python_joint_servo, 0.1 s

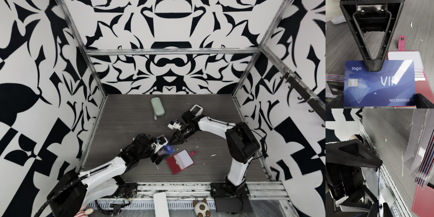R joints 32 108 70 -42 -63 12, 223 14 132, -41 80 -44, 19 -39 -90, 6. L joints -41 59 21 7 17 12, 194 57 119, 37 -76 -53, -90 -45 1, 85. Camera -122 64 896, 62 0 -78, 0 -100 0
right.servo_j([0.556, 1.878, 1.219, -0.728, -1.104, 0.215])
right.gripper.move(0.006)
left.servo_j([-0.710, 1.034, 0.365, 0.118, 0.298, 0.204])
left.gripper.move(0.085)

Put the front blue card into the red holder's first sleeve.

right.gripper.move(0.020)
left.servo_j([-0.707, 1.033, 0.361, 0.118, 0.301, 0.206])
left.gripper.move(0.081)
